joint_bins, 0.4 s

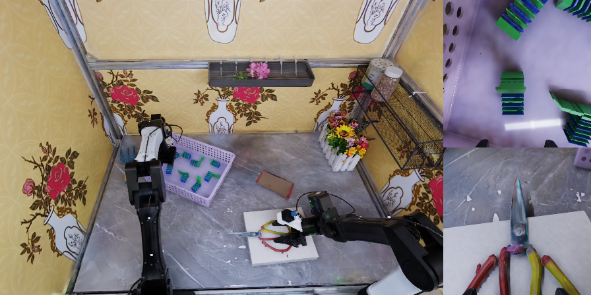R joints 25 92 31 7 -53 -46, 223 -61 66, 0 87 -50, 100 -1 -1, 57. L joints 9 140 129 -72 3 12, 500 378 78, 13 -2 -99, -5 -100 1, 41. Camera -147 113 910, 67 3 -74, 4 -100 0

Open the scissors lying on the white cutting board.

128 128 128 128 128 128 157 128 127 125 131 128 127 113
